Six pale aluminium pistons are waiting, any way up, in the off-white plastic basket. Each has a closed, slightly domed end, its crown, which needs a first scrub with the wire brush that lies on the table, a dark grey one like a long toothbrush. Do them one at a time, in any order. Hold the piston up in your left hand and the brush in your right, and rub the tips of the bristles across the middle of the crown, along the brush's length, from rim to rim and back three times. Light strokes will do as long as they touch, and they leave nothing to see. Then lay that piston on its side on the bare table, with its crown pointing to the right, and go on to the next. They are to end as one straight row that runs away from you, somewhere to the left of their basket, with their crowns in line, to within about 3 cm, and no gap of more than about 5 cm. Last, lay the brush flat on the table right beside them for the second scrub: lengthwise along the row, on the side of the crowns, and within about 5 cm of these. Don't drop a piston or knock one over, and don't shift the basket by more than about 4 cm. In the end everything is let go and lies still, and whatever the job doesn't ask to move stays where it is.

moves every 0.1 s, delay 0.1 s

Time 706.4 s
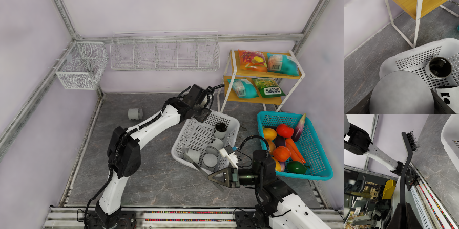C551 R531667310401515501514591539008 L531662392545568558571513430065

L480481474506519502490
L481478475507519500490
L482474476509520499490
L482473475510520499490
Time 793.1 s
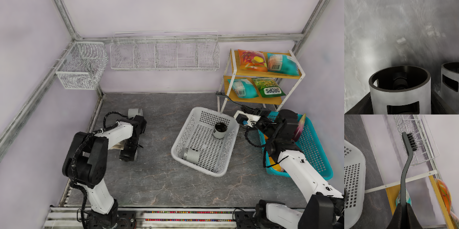C551 R572646378457513589531409529008 L437707351468595505509498600067

hold
L500502500
L500505500
L501505500
L501504500
L501502501
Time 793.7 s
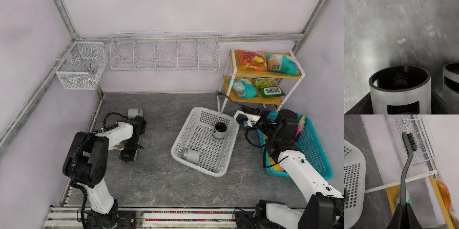C551 R572646378457513589531409529008 L437708351468595505509498600067

L501502501
L501502501
L501502501
L501502501
L501502501
L501502501
L501502501
L501502501
L501502500
hold
L500502499499500500514
L500502499499500500511
L500501499499500499509
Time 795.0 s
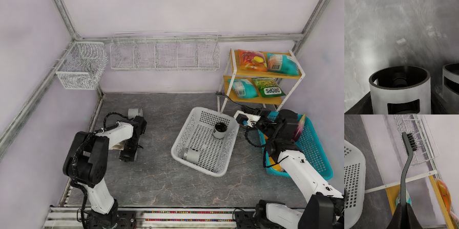C551 R572646378457513589531409529008 L437709352468594505509498600073

L500496498
L500494499
L500494499
L500494499
L501494499
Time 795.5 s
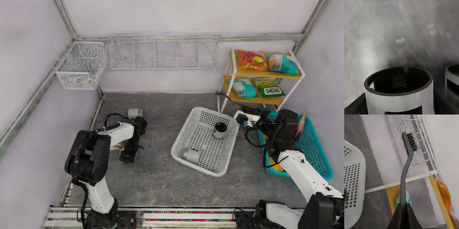C551 R572646378457513589531409529008 L437710352467594504509499600078

L501493499
L501492499
L502487500
L502481502
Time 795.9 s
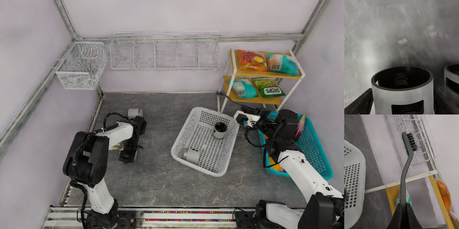C551 R572646378457513589531409529008 L437708351467594504509499600078

L507471504
L511463504
L517460502500502499500
L521460499499503499500
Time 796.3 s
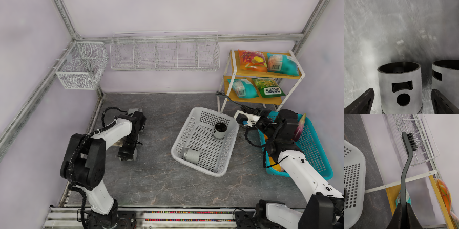C551 R572646378457513589531409529008 L437700353468595505509497600078

L523470497497510498500
L522479496496515497500
L521488497496521497500
L522492500496525496500
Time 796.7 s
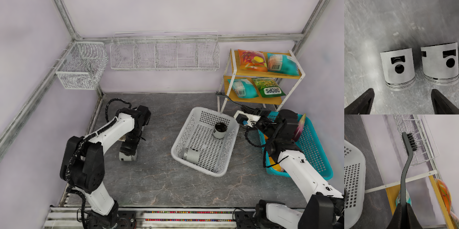C551 R572646378457513589531409529008 L443691353470595507518498598078

L524493504497528495500
L525493506497529494500
L526493508498529493500
L527493509499530493500
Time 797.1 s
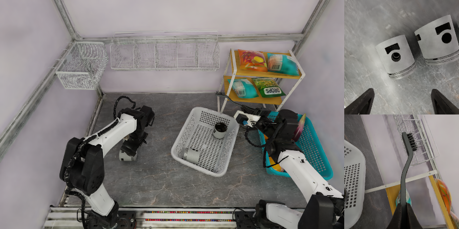C551 R572646378457513589531409529008 L448690352475596509543503590078

L528493510499530493500
L529492511500531492500
L529492513500531492500
L529493512500531492500
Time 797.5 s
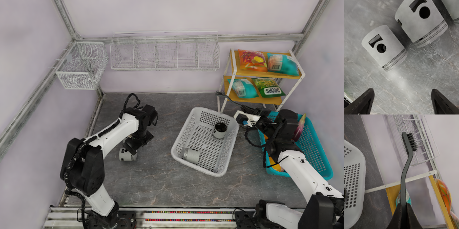C551 R572646378457513589531409529008 L454689353482598510566504575078

L530493512500531492500
L530494512500531492500
L532495511500531493500
L533495511499530493500
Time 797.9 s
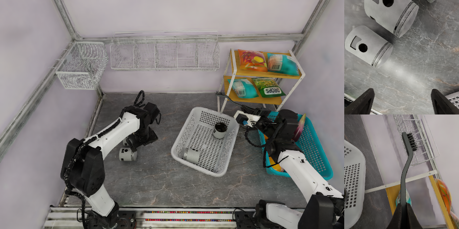C551 R572646378457513589531409529008 L460687354491599511585502553078

L541493509499528493500
L547490506498526494500
L541492503498520495500
L541490501498517496500
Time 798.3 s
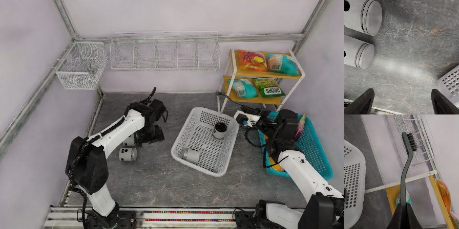C551 R572646378457513589531409529008 L471683356500599512596497529078

L541490499498514496500
L547487499499514496500
L539491499499511497500
L538491499498511497500
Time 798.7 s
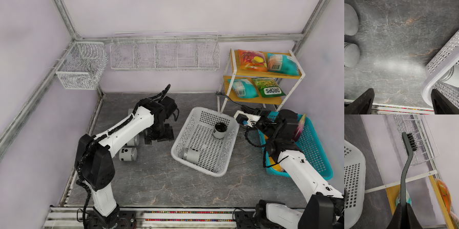C551 R572646378457513589531409529008 L482678355504599511599494514078

L539491499498511497500
L547488499498513496500
L537493497498510497500
L534496497499514497500
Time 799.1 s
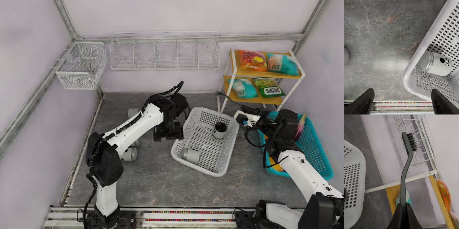C551 R572646378457513589531409529008 L494674355508599509600492503078

L532498497499518497500
L531501500500523495500
L529505501501527494500
L524509501502529494500
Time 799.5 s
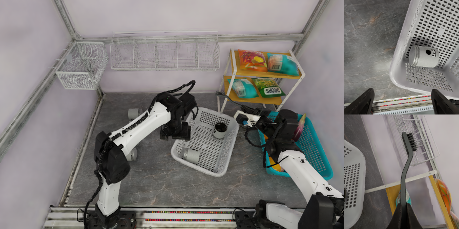C551 R572646378457513589531409529008 L501672354511599507599490486078

L524511503503530493500
L525513504503531493500
L526513504503531492500
L526512505504531492500
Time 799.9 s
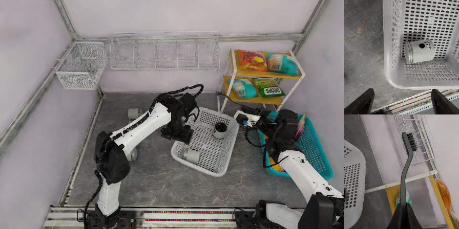C551 R572646378457513589531409529008 L504673353516599504591487461078

L526514504504531492500
L526515504503532492500
L527515505503532492500
L527515505503532492500
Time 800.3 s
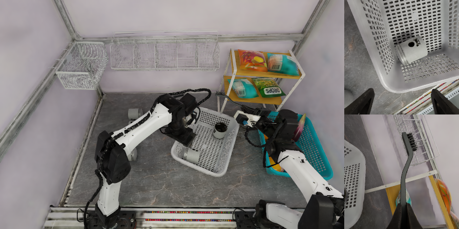C551 R572646378457513589531409529008 L508674353521598501575484436078

L527513506504531491500
L527510506505531490500
L528508507505531489500
L528508507505532489500
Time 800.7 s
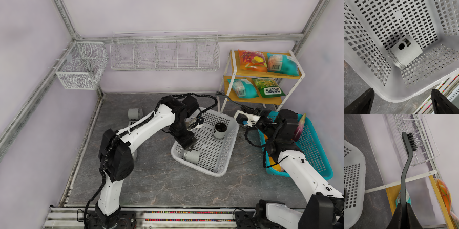C551 R572646378457513589531409529008 L511678352524597494553482417078

L528508507504532489500
L528507506504532489500
L528506505504531489500
L526506503503530490500
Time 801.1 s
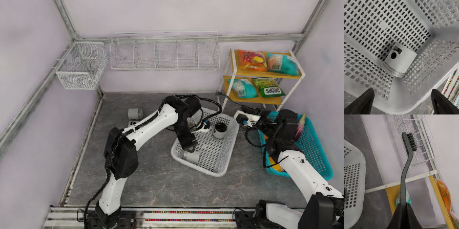C551 R572646378457513589531409529008 L516680353527596489526482405078

L523506502503529490500
L520506501502523491500
L519506500501522492500
L520506500501522492500
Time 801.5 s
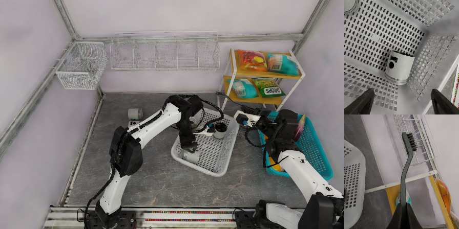C551 R572646378457513589531409529008 L520681353529594484501483401078

L520506501501519492500
L517506500500516493500
L516505499500514494500
L515504500500510494500
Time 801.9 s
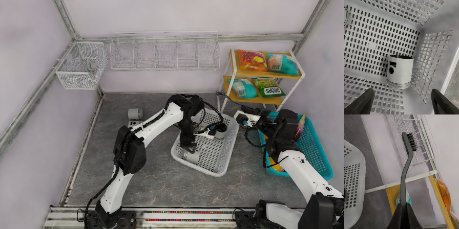C551 R572646378457513589531409529008 L522682353529594481484485402078

L514504500499507495500
L513504500498504496500
L513504500498503496500
L513505500498502496500
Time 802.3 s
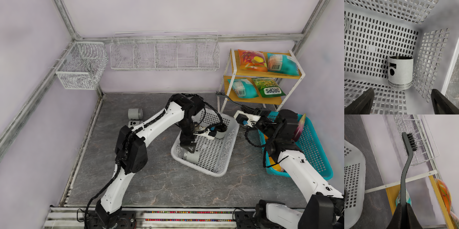C551 R572646378457513589531409529008 L522682353528594480479486403078

L512505500498502496500
L512504500499501496500
L510502501500501497500
L507499501501501497500
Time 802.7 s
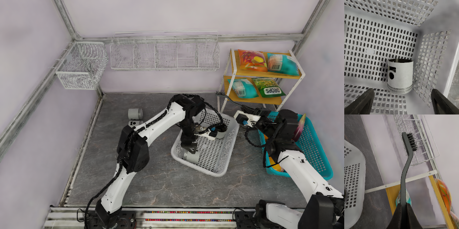C551 R572646378457513589531409529008 L524683352530593477477484404078

L505499501
L502500501
hold
hold
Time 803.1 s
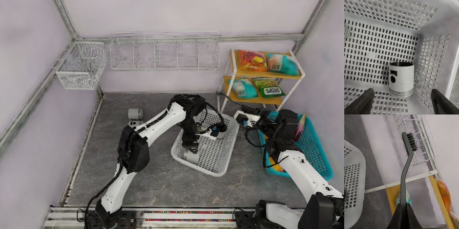C551 R572646378457513589531409529008 L525683353532592478476485404078

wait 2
L499504499500500502500
L498508499501500504500
L497518498502501509500
L496528498503501514500
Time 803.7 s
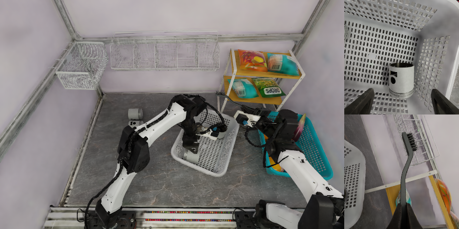C551 R572646378457513589531409529008 L526683352532592478476485404078

L494538499504501518500
L491541500505500521500
L490537502505499519500
L489531504506498516500
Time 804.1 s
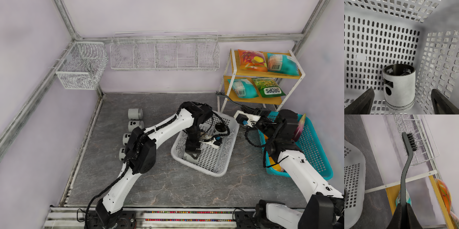C551 R572646378457513589531409529008 L527694350518596478474484405078

L490520505505498512500
L490517505504498509500
L490518503503498507500
L490519502502498506500
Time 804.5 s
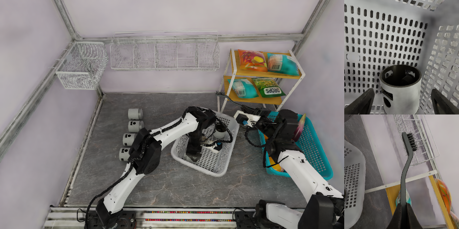C551 R572646378457513589531409529008 L526700350510598482474485405078

L491519500501498506500
L493514501502498504500
L494514501502498504500
L493514500501498504500
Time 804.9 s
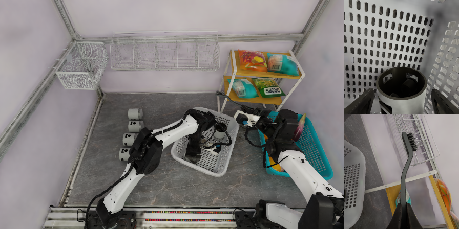C551 R572646378457513589531409529008 L526704350508598482475485405078

L493511501502498504500
L493511501501498504500
L492509500501498504500
L493506501501498504500
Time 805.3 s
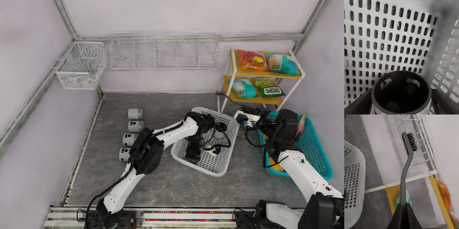C551 R572646378457513589531409529008 L526707350508598482475485404078

L492505500501498504500
L492504500501498504500
L492504500501498504500
L492503500501498505500
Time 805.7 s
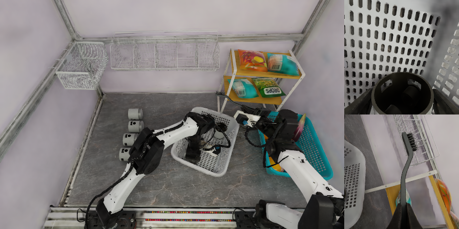C551 R572646378457513589531409529008 L526708350508598483475485404078

L493501501501498504500
L495500500501499503500
L497500500
L498500499
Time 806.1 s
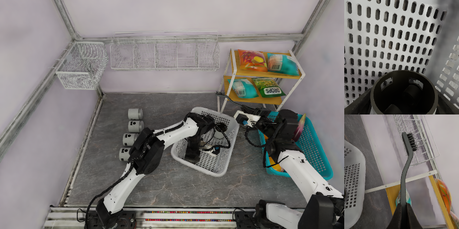C551 R572646378457513589531409529008 L525708350506599484477486404078

L498499499
L499499499
L499499498
hold
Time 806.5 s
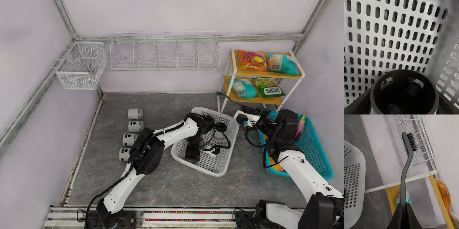C551 R572646378457513589531409529008 L524709350505599485477486404078

hold
hold
L500499500499500499473
L500500500500500499473
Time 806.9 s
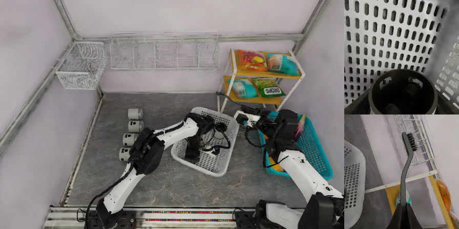C551 R572646378457513589531409529008 L524709350505599484477486404072

L500500500500500499485
L500500500500500499486
L500500500500500499486
hold
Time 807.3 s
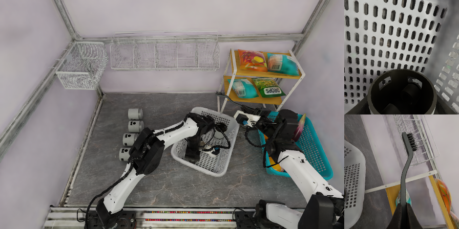C551 R572646378457513589531409529008 L524708350505599484477486404065

L501492501500499498490
L501484501501498497490
L502469501502496494490
L502454501503495491490
